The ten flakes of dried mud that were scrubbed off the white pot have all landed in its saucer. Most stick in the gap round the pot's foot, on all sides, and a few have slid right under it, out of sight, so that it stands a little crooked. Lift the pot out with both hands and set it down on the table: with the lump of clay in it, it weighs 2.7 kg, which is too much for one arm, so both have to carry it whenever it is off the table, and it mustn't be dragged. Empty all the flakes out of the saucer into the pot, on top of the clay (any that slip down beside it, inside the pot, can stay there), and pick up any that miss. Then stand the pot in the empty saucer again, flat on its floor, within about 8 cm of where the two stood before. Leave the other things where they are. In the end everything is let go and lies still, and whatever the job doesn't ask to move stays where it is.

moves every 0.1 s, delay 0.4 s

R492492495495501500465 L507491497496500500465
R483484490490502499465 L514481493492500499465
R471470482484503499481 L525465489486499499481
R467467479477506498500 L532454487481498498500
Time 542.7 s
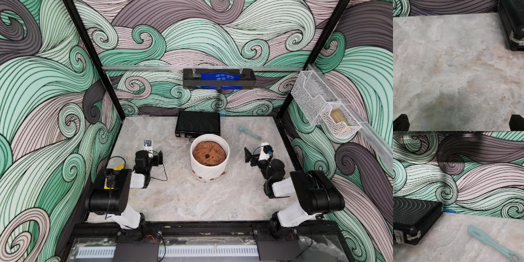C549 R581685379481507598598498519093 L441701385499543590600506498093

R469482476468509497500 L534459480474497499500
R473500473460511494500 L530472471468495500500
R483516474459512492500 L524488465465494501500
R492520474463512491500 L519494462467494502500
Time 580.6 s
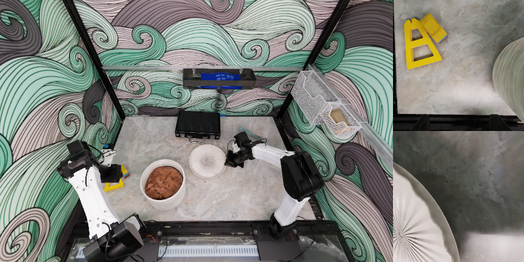C549 R545712366455588514586547479002 L417666330501594534600498501055

R501516489496498503499
R501514488496498503499
R501510488496498503499
R501508489496498502499
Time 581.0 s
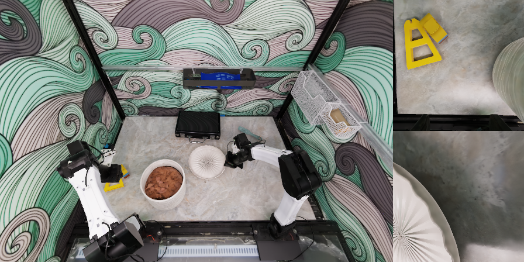C549 R544715366454588514585548479002 L417666330501594534600498501055

R502508488496498502499
R502508488496498502499
R502508488496498502499
R502507489496499501499
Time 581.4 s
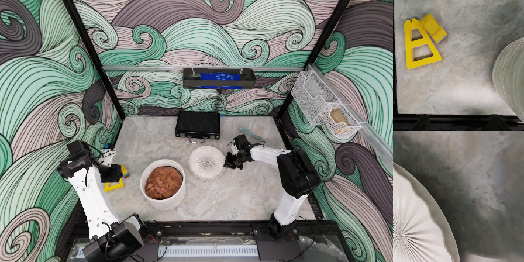C549 R544717366453587514585549479002 L417666330501594534600498501055

R501505493
R501503495
R501503497
R502502497
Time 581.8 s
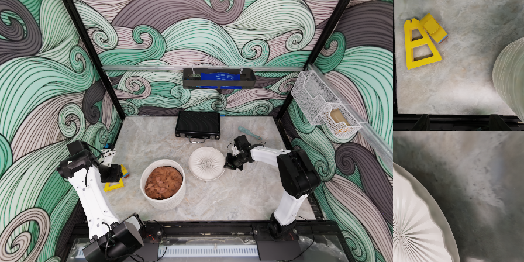C549 R544717365452587513584550478002 L417666330501594534600498501055

R502502498
R502502498
R502502498
R502502498
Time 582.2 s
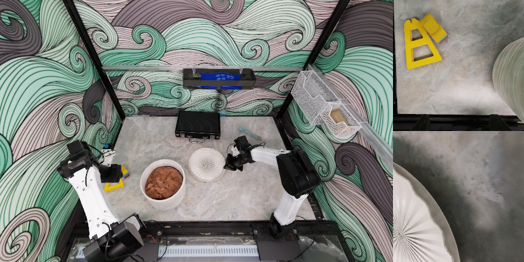C549 R544718364451586511584550478002 L417666330501594534600498501055

R502502499
R502502499
R502501499
R502501499
R502501499
hold
R501501500500500499532
R501501500500500499532
R500500500500500500521
R498498502
R497498503
R498498503
R503489501 L502500500
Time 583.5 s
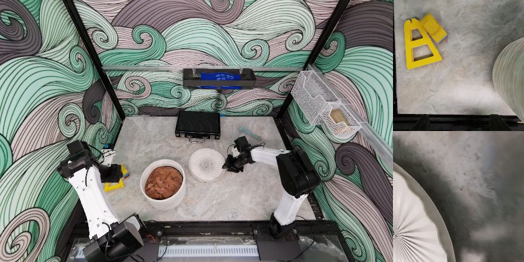C549 R545719363453588510585548478033 L417666330501594534600498501055

R508480500 L505500500
R502468494503500499500 L510500500
R493455491506499498500 L513501500
R486449490509498496500 L514502499500500501500
R479453487509499494500 L514505498
R476458486509501493500 L513507497
R475461485508502492500 L513507498
